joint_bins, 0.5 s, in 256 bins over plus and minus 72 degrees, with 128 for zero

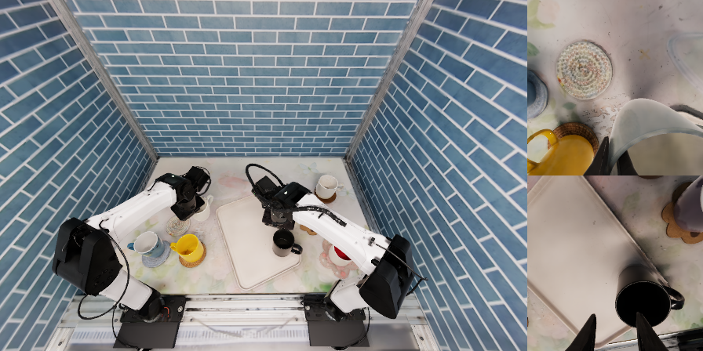R joints 44 88 78 -70 10 58, 243 -117 177, 24 0 -97, -27 -96 -7, 35. L joints -21 95 74 -64 -17 -69, 311 229 129, 19 24 -95, 74 -67 -2, 8. Camera -56 -60 801, 64 -1 -77, -1 -100 1

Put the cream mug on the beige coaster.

134 130 123 133 128 124 97 150 124 117 126 128 105 0
